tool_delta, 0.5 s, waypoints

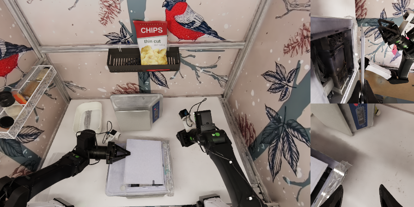R 126 681 418, -34 77 54, 88 5 48, 54. L -134 713 336, 98 22 4, 22 -98 0, 4. Camera 900, -1 74 67, 100 1 0

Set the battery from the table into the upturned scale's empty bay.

R500500500500500500499 L497477508500499498496
